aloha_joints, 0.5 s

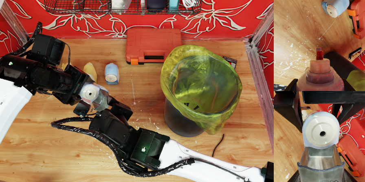R joints 68 94 77 -18 34 -17, 265 87 255, 78 42 -47, 63 -55 55, 54. L joints -16 91 93 -69 18 -73, 327 156 247, 27 -40 -87, 74 -49 46, 54. Camera 12 -24 838, 46 3 -89, 2 -100 -2
[-0.286, 1.582, 1.617, -1.209, 0.306, -1.274, 0.59, 1.189, 1.644, 1.336, -0.316, 0.593, -0.302, 0.58]

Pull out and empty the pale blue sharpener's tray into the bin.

[-0.282, 1.536, 1.557, -1.114, 0.335, -1.166, 0.15, 1.171, 1.660, 1.336, -0.291, 0.560, -0.330, 0.14]
